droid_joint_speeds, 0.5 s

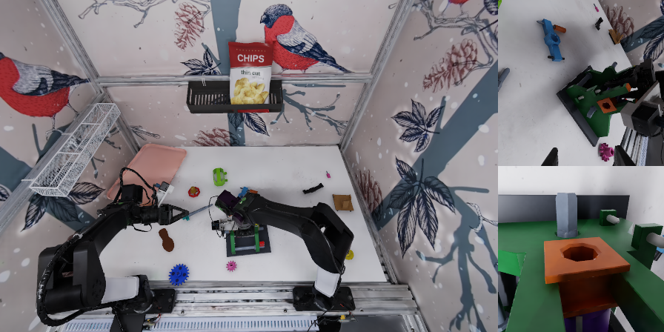R joints 53 102 73 -50 12 -43, 238 -36 82, 25 3 -97, 96 10 25, 32. L joints 8 77 42 -35 65 17, 263 188 152, 26 -87 -42, -50 -49 71, 41. Camera -127 -58 881, 64 0 -77, -1 -100 -1

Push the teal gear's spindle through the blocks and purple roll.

[0.00, 0.00, 0.00, 0.00, 0.00, 0.00, 1.00, 0.47, 0.36, -0.36, 0.62, 0.03, 1.43, 0.53]
